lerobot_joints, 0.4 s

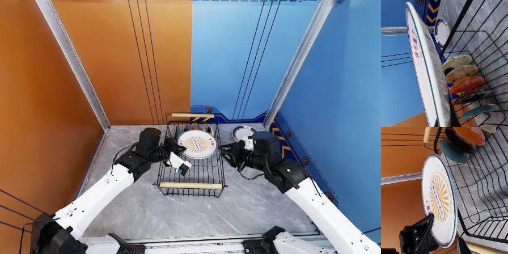R joints 25 62 66 -35 -17 81, 283 -117 328, 64 61 -47, -33 -33 -88, 26. L joints -30 78 68 -20 22 101, 324 41 289, 50 -73 -47, -28 38 -88, 6. Camera -99 34 852, 70 -4 -71, -4 -100 1
{"right_j1.pos": 25.1, "right_j2.pos": 61.6, "right_j3.pos": 66.5, "right_j4.pos": -34.6, "right_j5.pos": -16.7, "right_j6.pos": 80.6, "right_grip.pos": 28, "left_j1.pos": -30.5, "left_j2.pos": 77.7, "left_j3.pos": 68.0, "left_j4.pos": -20.3, "left_j5.pos": 21.8, "left_j6.pos": 101.4, "left_grip.pos": 7}

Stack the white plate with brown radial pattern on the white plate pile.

{"right_j1.pos": 25.3, "right_j2.pos": 61.2, "right_j3.pos": 66.0, "right_j4.pos": -35.7, "right_j5.pos": -16.9, "right_j6.pos": 80.4, "right_grip.pos": 28, "left_j1.pos": -30.5, "left_j2.pos": 78.1, "left_j3.pos": 67.9, "left_j4.pos": -18.9, "left_j5.pos": 21.9, "left_j6.pos": 101.2, "left_grip.pos": 1}
